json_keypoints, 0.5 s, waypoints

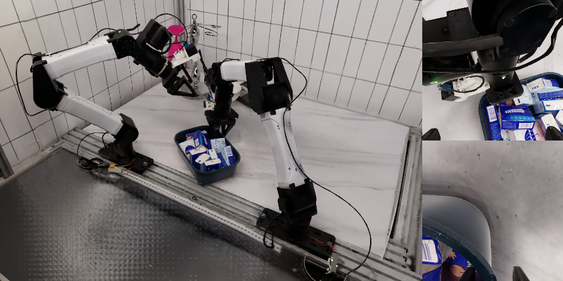R 230 64 55, -8 5 -100, 84 -54 -9, 30. L 178 145 244, 49 -58 -65, -76 -65 -1, 90. Camera -589 -391 718, 69 41 -59, 52 -86 1
{"right": {"points": [239.8, 58.0, 174.1, 209.3, 77.2, 56.9, 251.3, 49.9, 52.3]}, "left": {"points": [118.9, 214.0, 321.9, 136.4, 109.3, 243.5, 220.0, 180.1, 244.2]}}

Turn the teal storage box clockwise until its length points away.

{"right": {"points": [239.5, 58.5, 174.3, 222.4, 69.4, 55.6, 239.1, 58.4, 53.9]}, "left": {"points": [119.1, 214.3, 322.2, 136.3, 109.5, 243.9, 220.1, 180.2, 244.4]}}
